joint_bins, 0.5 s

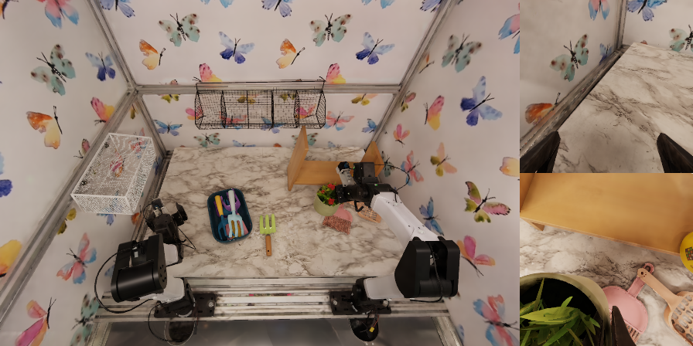R joints 1 83 62 -35 -5 -10, 370 -283 157, 55 11 -83, 19 -98 0, 9. L joints 16 85 11 56 -10 -5, 325 425 101, 85 43 -30, 45 -89 2, 93. Camera -110 51 902, 62 -1 -79, -1 -100 0

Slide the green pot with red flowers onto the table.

159 92 97 124 149 150 0 128 128 128 128 128 128 255
